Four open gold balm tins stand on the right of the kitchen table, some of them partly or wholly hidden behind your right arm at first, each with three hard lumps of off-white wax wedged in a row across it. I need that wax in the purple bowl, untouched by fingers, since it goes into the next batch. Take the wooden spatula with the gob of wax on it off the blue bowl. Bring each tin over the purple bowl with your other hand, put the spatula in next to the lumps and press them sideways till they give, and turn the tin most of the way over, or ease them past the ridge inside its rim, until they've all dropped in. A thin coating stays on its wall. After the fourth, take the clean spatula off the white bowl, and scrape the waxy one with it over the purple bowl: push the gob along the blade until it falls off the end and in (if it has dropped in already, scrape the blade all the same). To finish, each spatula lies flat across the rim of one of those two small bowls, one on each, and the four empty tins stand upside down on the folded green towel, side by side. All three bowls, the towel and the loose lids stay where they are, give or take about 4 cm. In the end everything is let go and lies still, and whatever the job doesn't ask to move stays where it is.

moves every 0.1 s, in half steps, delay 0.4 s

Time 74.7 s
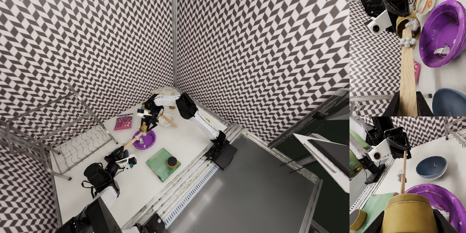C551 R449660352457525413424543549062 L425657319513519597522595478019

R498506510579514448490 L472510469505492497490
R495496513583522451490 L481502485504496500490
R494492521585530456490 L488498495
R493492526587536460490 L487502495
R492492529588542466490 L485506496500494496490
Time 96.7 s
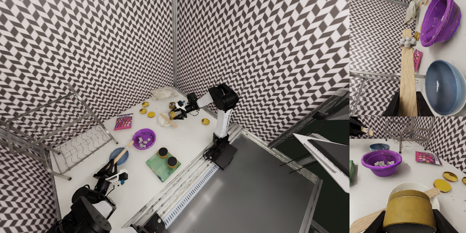C551 R492665386408526471467487593062 L416660304508509599525596489019

R390498402521450512490 L514508551476506483490
R388496403520450515490 L522496567475510485490
R404494422516460514490 L521482566481510494490
R420492441513470514490 L516482552488508499490
R457496467506484508490 L509500527490502498490
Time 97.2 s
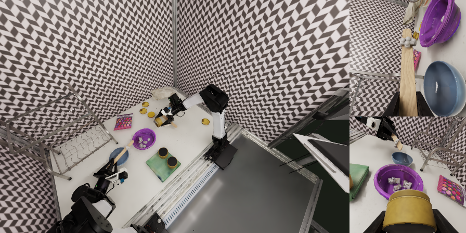C551 R469661367422526443438470572062 L416660306509511599528595486019

R480496487504492505490 L503508512492500497490
R495496498 L502510504493498499490
R496494500 L502504504
R494494501 L500500504
R494496501 L503498505
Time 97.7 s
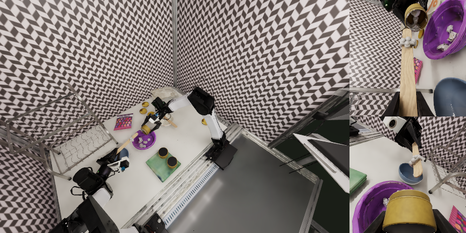C551 R452660353435526429426459553062 L419655317517516597527594479019

R494496501 L503496505
R496498500 L502498504
hold
hold
hold
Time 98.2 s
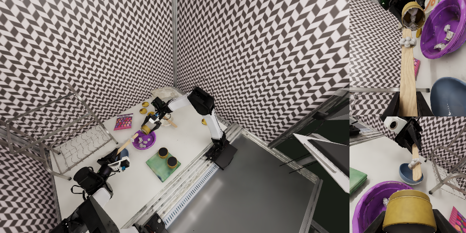C551 R452660353435527428425458552062 L419656317516519597528593477019

hold
L502496508504496500490
L504494518507494501490
L518500527508492498490
L526510532508492494490
L529526528504494489490
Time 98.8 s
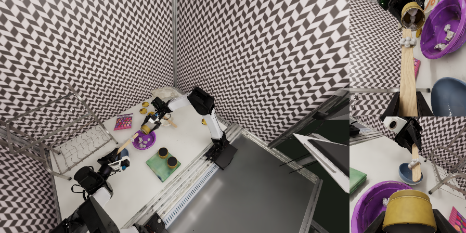C551 R451660353435527428425458552062 L419656317516520597528593477019

L527532524501494488490
L519528515497494490490
L518526509497496490490
R499496494 L514518506496498491490
R500498491 L512512507496500491490
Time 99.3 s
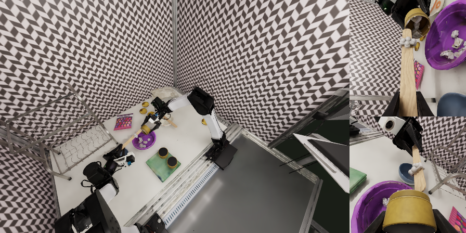C551 R451660353435527429425458552062 L424655323515515598527595481019

R499498489 L508506507494500492490
R499496489 L507502510497500493490
R500496491 L511496517496502495490
L510490522
R504500509 L512504516492500497490
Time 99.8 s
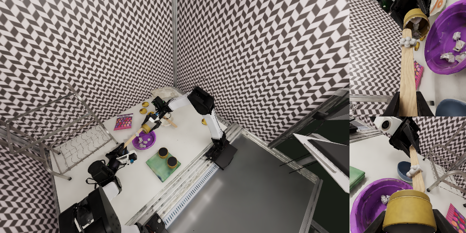C551 R451660355434527430426458553062 L425656325512515598528594482019

R504500509 L514518511488502499490
R503500507 L509520500476506505490
R503500505 L508520494465512510490
L507514492460514515490
L506514490457514517490
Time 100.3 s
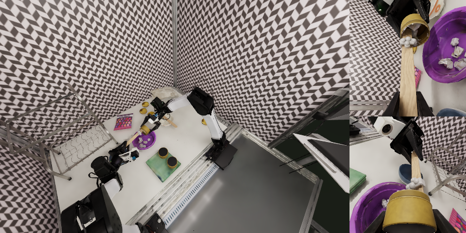C551 R451660352436527428425457551062 L428657329515519597530593477019

L505504497462514518490
L503494505468514520490
L506502504479510512490
L506508499490504507490
L505516497
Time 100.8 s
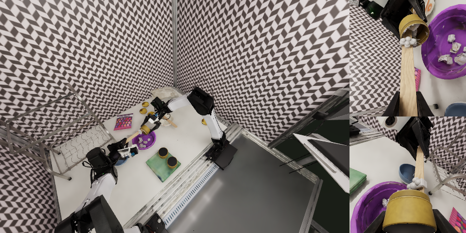C551 R451660353436527428425458551062 L428652331518533593518591464019

L505516496
L504516494
L504514494
L504514494
L505514496
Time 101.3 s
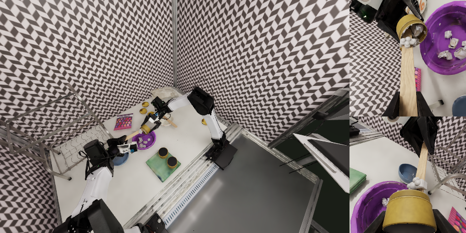C551 R451660353435526428426458552062 L428649333519542589509589456019

L505514496
L505512496
L503508496
L503508496
L504506498
L504506498
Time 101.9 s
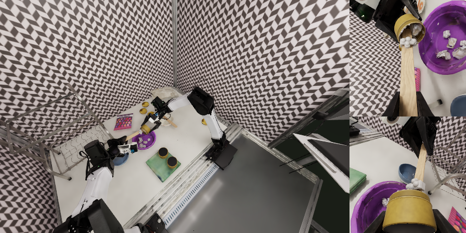C551 R451660353435526428425458552062 L428650333519542589509589455019

L502506499
L504506498
L502506499
L502504499
L502504499
L502504499
L502504499
L502504499
L502504499
L491494482516500492490
L480482468534500488490
L473490449539496483490
L467490441539496483490
L471486450535496485490
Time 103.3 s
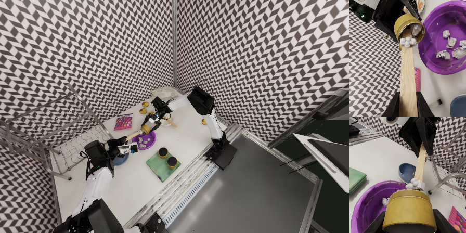C551 R451660353435527428425458552062 L428651332519542589509589456019

L466472461536494491490
R504502500 L466474476529494495490
R504502500 L471486481521494497490
L477482493516496501490
R504502498 L482478500515498504490
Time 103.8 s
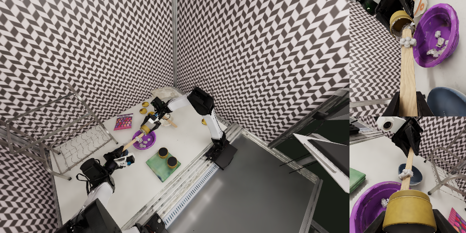C551 R451660353435527428426457551062 L424658320518529594525591467019

R503502496 L484472503514498506490
R503502496 L486474503512498507490
R503502496 L486478503510498506490
R503500496 L486480503510498506490
R503500496 L486482503507498505490
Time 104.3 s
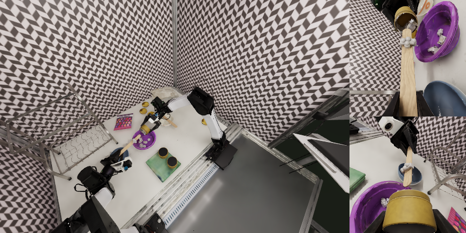C551 R451660353435527429426457551062 L422659317517523596531591473019

L490484503507498505490
L493488503
L497492504
L496496502
L498500501
